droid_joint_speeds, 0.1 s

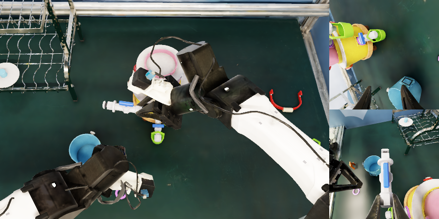R joints 33 94 79 -35 -38 -32, 301 13 227, 9 79 -60, 99 -16 -6, 18. L joints -57 68 43 -27 -19 64, 215 73 140, 59 -30 -75, -68 30 -66, 43. Camera -4 4 866, 43 -6 -90, -3 -100 5

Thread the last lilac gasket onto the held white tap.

[0.00, 0.00, 0.00, 0.00, 0.00, 0.00, 0.94, -0.01, 0.47, 0.33, -0.50, 0.30, -0.27, 0.53]
